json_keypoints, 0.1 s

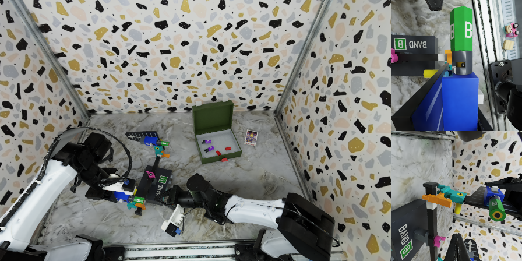R 154 71 181, 14 94 -30, -2 30 95, 0. L 157 210 220, -9 -27 -96, -98 20 3, 32. Camera -119 -55 884, 64 -2 -77, -3 -100 0
{"right": {"points": [136.3, -41.8, 217.0, 153.9, 68.4, 171.9, 153.4, 74.5, 190.9]}, "left": {"points": [167.5, 242.8, 334.8, 131.8, 215.6, 220.5, 182.6, 205.0, 218.9]}}

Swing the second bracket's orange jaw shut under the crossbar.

{"right": {"points": [136.4, -41.7, 216.7, 153.9, 68.5, 171.6, 153.5, 74.6, 190.6]}, "left": {"points": [167.3, 243.0, 334.0, 148.1, 211.1, 219.5, 167.7, 207.0, 219.1]}}
